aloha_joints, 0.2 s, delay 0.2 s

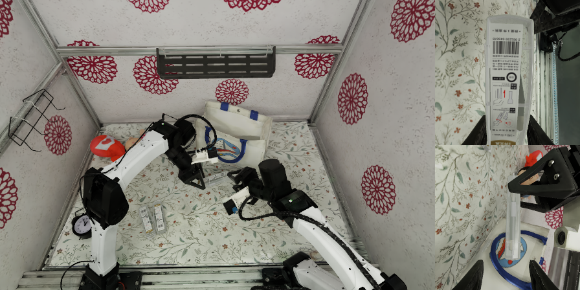R joints 25 57 45 -24 -20 -97, 260 -115 222, 56 64 -52, 41 34 85, 52. L joints -33 120 114 -84 41 46, 279 -4 187, -34 -55 -76, -90 -5 44, 40. Camera -128 -56 892, 63 -1 -77, -2 -100 -1
[-0.577, 2.094, 1.982, -1.459, 0.718, 0.803, 0.44, 0.436, 0.987, 0.782, -0.422, -0.352, -1.696, 0.56]

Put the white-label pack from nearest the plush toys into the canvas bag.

[-0.577, 2.095, 1.982, -1.459, 0.718, 0.803, 0.00, 0.519, 1.173, 0.774, -0.211, -0.252, -1.649, 0.56]
